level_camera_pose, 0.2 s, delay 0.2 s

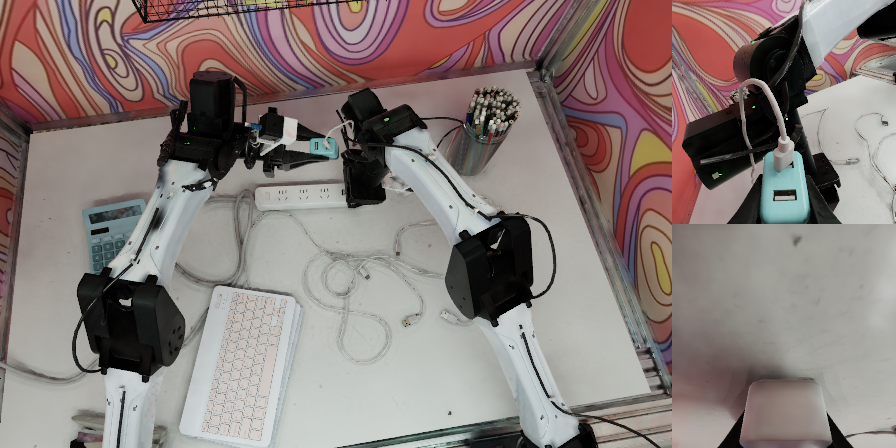R 27 777 354, -28 96 -2, 7 0 -100, 40. L -24 604 356, 99 9 -6, -8 30 -95, 26. Camera 792, 0 94 35, 100 0 0
R507694339472596498507500400040 L494651339599509494492530405026

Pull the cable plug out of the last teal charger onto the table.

R509701336476597493507495400000 L494664339599510493491518402000
